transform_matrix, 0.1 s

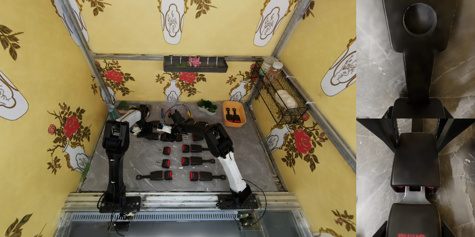R 403 89 23, 4 67 -74, 99 -11 -4, 51. L 416 190 25, -4 -26 -97, 99 -12 -1, 48. Camera -137 26 899, 63 -3 -78, -3 -100 1
right matrix: 0.106 0.993 0.044 0.403 0.734 -0.108 0.670 0.089 0.671 -0.039 -0.741 0.023; gripper: 0.051
left matrix: 0.113 0.993 -0.041 0.416 0.959 -0.120 -0.256 0.190 -0.259 -0.011 -0.966 0.025; gripper: 0.048

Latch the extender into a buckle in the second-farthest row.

right matrix: 0.048 0.997 0.053 0.409 0.683 -0.072 0.727 0.111 0.729 0.001 -0.684 0.034; gripper: 0.030
left matrix: 0.123 0.992 -0.037 0.418 0.943 -0.128 -0.306 0.173 -0.308 0.002 -0.951 0.027; gripper: 0.030
